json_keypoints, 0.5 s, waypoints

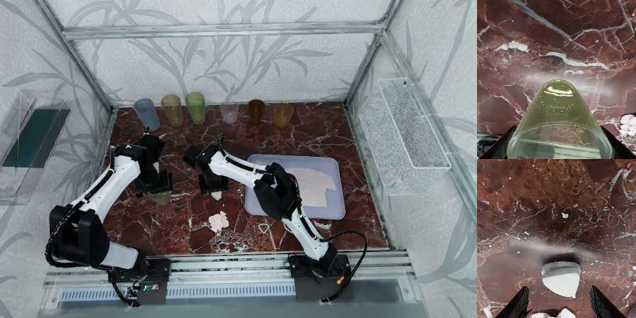R 277 53 43, 0 1 -100, 16 -99 -1, 58. L 240 243 122, -1 0 -100, 21 -98 0, 72. Camera -132 -36 963, 51 0 -86, -2 -100 -1
{"right": {"points": [277.3, 52.2, 163.1, 270.7, 91.5, 43.4, 283.6, 14.2, 42.9]}, "left": {"points": [241.3, 243.5, 242.1, 249.6, 198.2, 122.1, 229.9, 288.4, 122.2]}}

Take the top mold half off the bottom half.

{"right": {"points": [278.2, 53.4, 149.0, 270.5, 91.2, 28.7, 282.3, 12.9, 29.4]}, "left": {"points": [242.6, 242.6, 241.8, 248.4, 207.7, 121.6, 232.5, 277.8, 122.0]}}
